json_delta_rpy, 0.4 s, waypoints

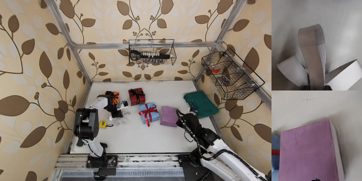R 234 -236 147, 76 4 -64, -28 -88 -38, 0. L 308 193 69, -3 -49 -87, -92 -32 22, 18. Camera -109 63 885, 64 1 -77, -1 -100 -2

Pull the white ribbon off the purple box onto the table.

{"right": {"position": {"x": 0.0, "y": 0.0, "z": -0.3}}, "left": {"position": {"x": 6.0, "y": -0.9, "z": -23.9}, "rotation": {"roll": -1.8, "pitch": -2.0, "yaw": -0.4}, "grip": 0.15}}
